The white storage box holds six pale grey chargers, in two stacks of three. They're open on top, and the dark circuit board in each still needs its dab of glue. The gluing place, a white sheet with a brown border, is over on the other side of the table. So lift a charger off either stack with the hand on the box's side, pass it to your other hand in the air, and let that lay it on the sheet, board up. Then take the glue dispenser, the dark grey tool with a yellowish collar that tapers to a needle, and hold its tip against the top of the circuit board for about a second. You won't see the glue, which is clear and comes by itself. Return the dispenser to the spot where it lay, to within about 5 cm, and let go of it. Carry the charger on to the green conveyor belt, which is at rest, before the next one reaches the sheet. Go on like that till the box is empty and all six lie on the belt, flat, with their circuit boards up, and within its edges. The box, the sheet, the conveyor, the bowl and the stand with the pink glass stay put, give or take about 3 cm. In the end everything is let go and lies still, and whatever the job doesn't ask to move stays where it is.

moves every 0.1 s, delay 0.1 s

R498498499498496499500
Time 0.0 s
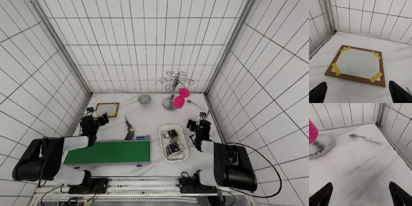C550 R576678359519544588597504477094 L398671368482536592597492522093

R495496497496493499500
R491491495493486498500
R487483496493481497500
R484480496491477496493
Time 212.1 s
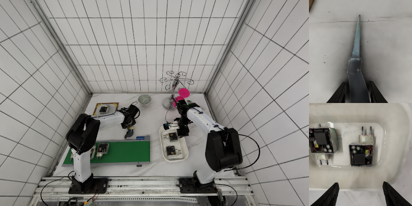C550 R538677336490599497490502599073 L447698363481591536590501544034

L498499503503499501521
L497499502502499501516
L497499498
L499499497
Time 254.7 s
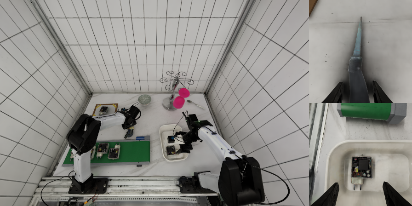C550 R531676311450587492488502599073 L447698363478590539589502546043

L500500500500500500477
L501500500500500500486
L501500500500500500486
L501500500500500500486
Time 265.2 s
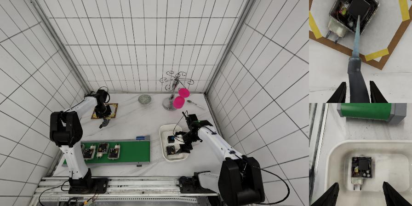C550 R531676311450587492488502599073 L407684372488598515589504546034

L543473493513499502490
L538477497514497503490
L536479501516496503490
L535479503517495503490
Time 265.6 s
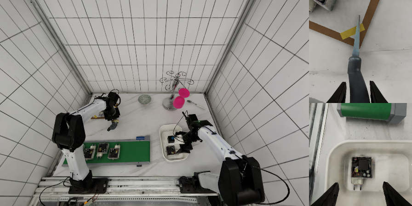C550 R531676311450587492488502599073 L423684366486598517591505542034

L537478504518496502490
L539478504518496502490
L537478505518496501490
L532488505517495501490
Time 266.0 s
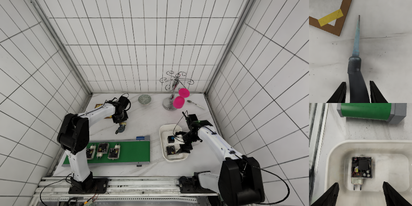C550 R531676311450587492488502599073 L437687364482595525591506541034

L526500505515495500490
L517504506513495500490
L509510508511496500490
L503515510509496500490
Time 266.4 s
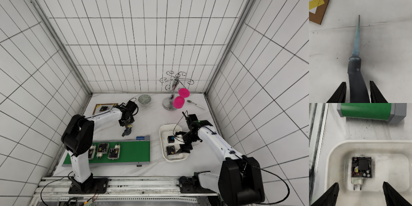C550 R531676311450587492488502599073 L446690362481593532591504542034

L501514510508497500490
L500511510508497500490
L501503511508498499490
L502500510507498499490
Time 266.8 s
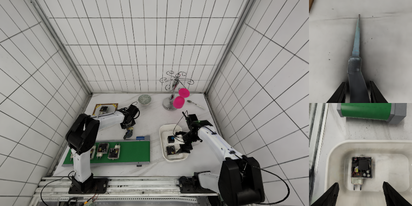C550 R531676311450587492488502599073 L446698362480592533590504543034

L501499508506499499490
L500499505504499500490
L499499504503499500490
L499499504503499500490
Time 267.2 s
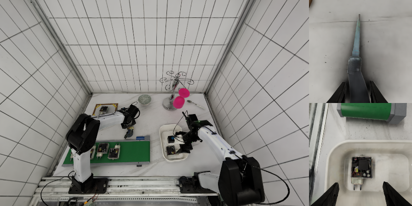C550 R531676311450587492488502599073 L447698363481591536590502544034

L499499504503499500490
L499499504503499500490
L499499504503499500521
L499499504503499500521
L500499503503499500515
hold
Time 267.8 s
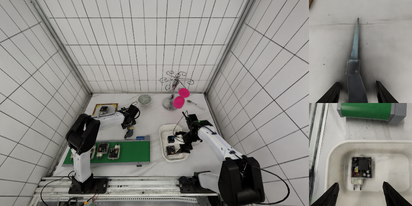C550 R531676311450587492488502599073 L447698364481590538590500544053

L499499498
L498500498
L499500497
L499500497
L499489497
L498478498
L497456500
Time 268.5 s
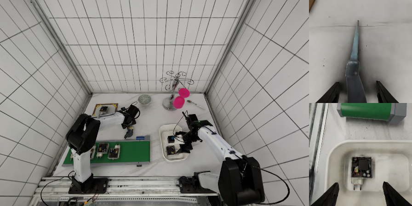C550 R531676311450587492488502599073 L447698364480590539589500545053

L496435503500502500500
L486437513502506498505
L473450519502509497505
L462471519499512498500
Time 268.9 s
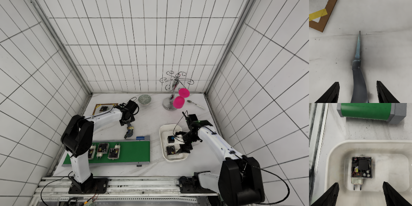C550 R531676311450587492488502599073 L444686366480590539590501544056

L461486519497515499505
L466490519498518499505
L470490521500520498500
L483489518502516498500
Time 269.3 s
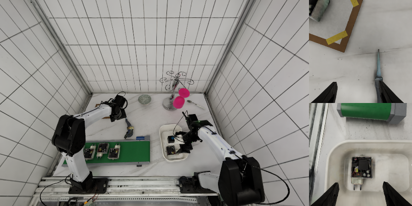C550 R531676311450587492488502599073 L429684370482592535593504537062

L482489519502516497505
L479491521502517497505
L473492525502519497500
L478491524503514497500
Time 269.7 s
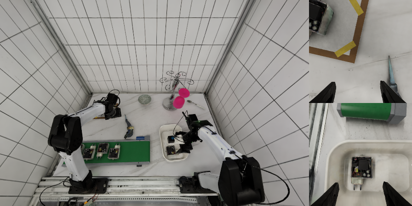C550 R531676311450587492488502599073 L419684373487593534597504526066

L479492526503515498505
L480493528503517498505
L474494530502519497500
L478494524503515498500
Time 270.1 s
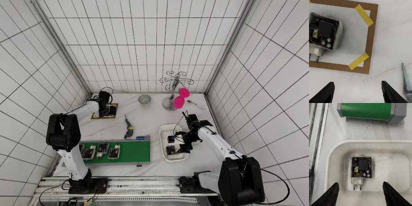C550 R531676311450587492488502599073 L410685379492593535599503516071

L477494522502514498505
L482495520502515498505
L483494523502515497500
L484495519502513497500
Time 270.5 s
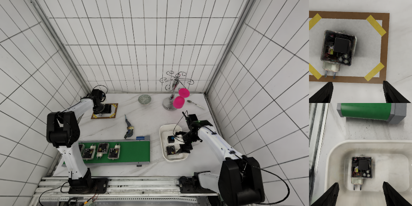C550 R531676311450587492488502599073 L400685384495594535600503507075

L486494516502512498500
L491494514502511498500
L494494514502510498500
L494494513502509497500
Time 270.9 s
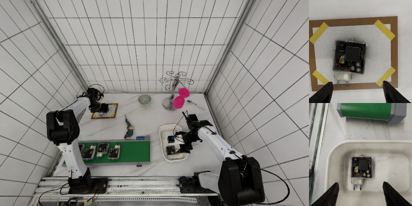C550 R531676311450587492488502599073 L394686387498594534600503499075

L495494512502507497500
L495494511502506497500
L495494511502506498500
L495494512503506498500
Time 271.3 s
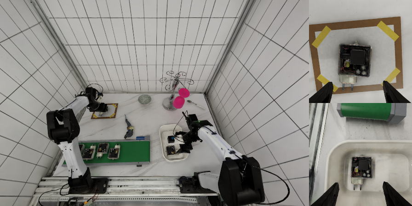C550 R531676311450587492488502599073 L392686388499594533600502496075

L496494511503506498500
L498494510503505497500
L500493509503505497500
L501493509503504497500
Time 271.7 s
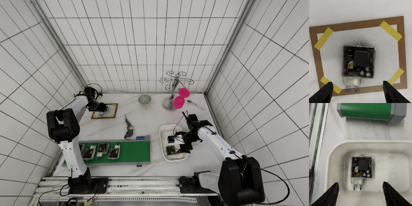C550 R531676311450587492488502599073 L390686389500595533600502493075

L502493509504504497500
L501493510504503497500
L501494508503502498500
L501495507503502499500
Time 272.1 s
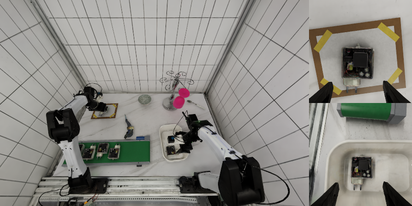C550 R531676311450587492488502599073 L390685390502594534600501491075

L501498503
hold
hold
hold
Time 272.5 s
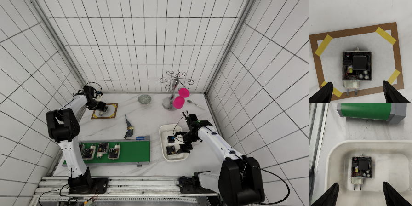C550 R531676311450587492488502599073 L390685391504593535599500489075

hold
hold
hold
hold
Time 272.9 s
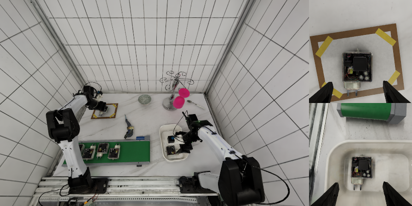C550 R531676311450587492488502599073 L390684391504593536599500489075

L500501498
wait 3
R498509501 L500508503
R496518502 L501515508499501500500
R492532501 L502523511
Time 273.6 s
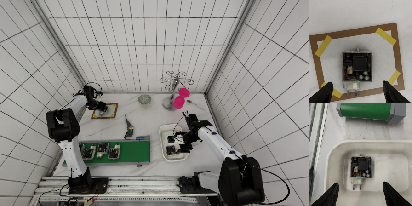C550 R531676312450587493488501599073 L390685391504593536599500489075

R489542500 L503528513
R489540501 L503522514
R490534505 L503512516503501501500
R492526508503502500500 L502505516504501501500
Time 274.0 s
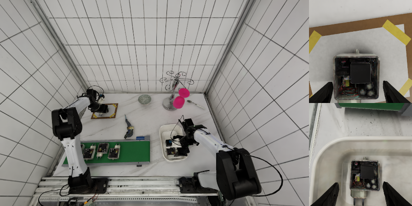C550 R528687310451587490487504599073 L390695392504595532599499489075

R492522506503501500500 L502503515504501501500
R494518504 L502501513504501501500
R496515503 L502499511503501501500
R498511502 L502498509
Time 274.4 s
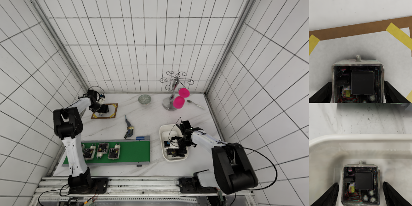C550 R526693311450586493488502599073 L390697394504594533599499489075

R499508500 L502498508
R499506498 L502498508
R499506496 L503498507
R500506496 L503498506
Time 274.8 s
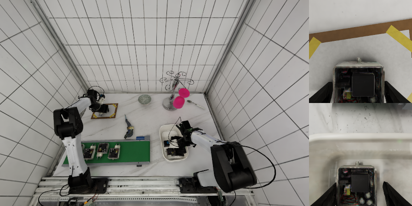C550 R526694313450586494488500599073 L390697395504594534599500489075

R500506495 L503499503501500500492
R500505496 L502500502501500500492
R500504498 L500500501500500500495
R501502500
